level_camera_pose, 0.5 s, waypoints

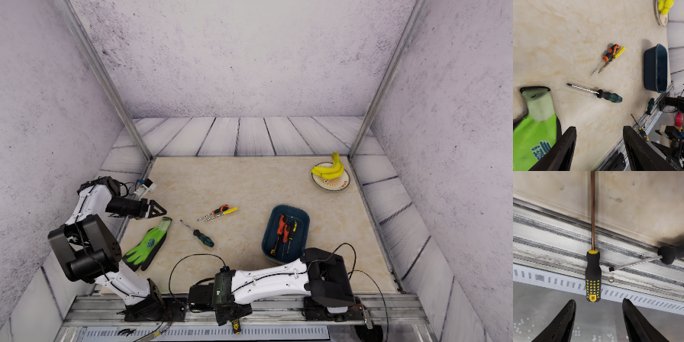R -73 818 116, 2 100 -5, 95 0 31, 51. L -380 732 428, 64 74 22, 77 -59 -25, 51. Camera 889, 0 75 66, 100 1 0
R482704279502600495595500531051 L405683357564574522577441475051

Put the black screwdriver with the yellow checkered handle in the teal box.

R481706277504600492595499530051
